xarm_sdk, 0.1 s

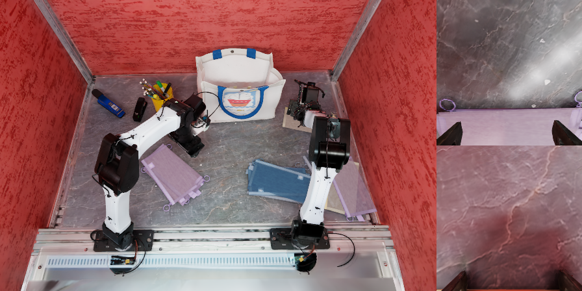R 549 -397 13, 68 -17 -72, -25 -97 0, 83. L 323 90 82, 0 0 -100, -70 -71 -1, 83. Camera -142 -30 982, 47 0 -88, -1 -100 -1
right.set_servo_cartesian([549.0, -397.4, 13.5, -179.8, -44.2, -14.5])
right.set_gripper_position(741)
left.set_servo_cartesian([323.0, 89.8, 82.0, -179.7, 0.0, -44.5])
left.set_gripper_position(742)

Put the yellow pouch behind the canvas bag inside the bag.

right.set_servo_cartesian([523.9, -383.6, 15.7, -180.3, -42.2, -5.1])
right.set_gripper_position(750)
left.set_gripper_position(745)
